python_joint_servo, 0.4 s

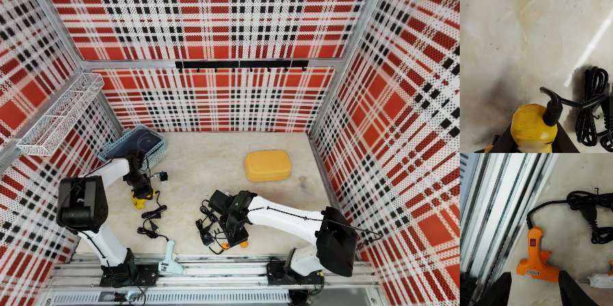R joints 60 82 58 -60 -9 -57, 108 -68 109, -9 17 -98, 90 44 0, 50. L joints 3 104 68 -55 6 67, 317 303 52, -1 -10 -99, -90 -43 5, 31. Camera -126 -69 881, 64 0 -77, -1 -100 0
right.servo_j([1.039, 1.432, 1.012, -1.049, -0.164, -1.000])
right.gripper.move(0.050)
left.servo_j([0.048, 1.815, 1.192, -0.962, 0.107, 1.171])
left.gripper.move(0.031)

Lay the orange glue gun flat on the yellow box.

left.servo_j([0.053, 1.851, 1.163, -0.898, 0.021, 1.199])
left.gripper.move(0.000)
